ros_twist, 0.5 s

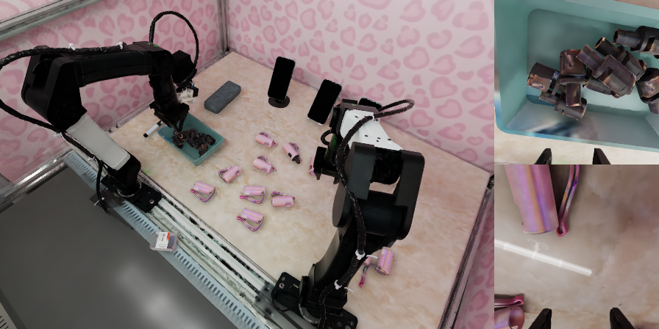R 311 -194 79, 2 1 -100, 25 -97 0, 40. L 216 290 100, -1 0 -100, -1 -100 0, 28. Camera -169 -224 733, 49 31 -81, 53 -84 0

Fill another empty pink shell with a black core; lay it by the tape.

right_twist: {linear: {x: 0.054, y: 0.051, z: -0.005}, angular: {x: 0.01, y: -0.02, z: 0.08}}
right_gripper: {position: 0.039}
left_twist: {linear: {x: 0.001, y: 0.000, z: 0.001}, angular: {x: 0.00, y: 0.00, z: 0.00}}
left_gripper: {position: 0.029}
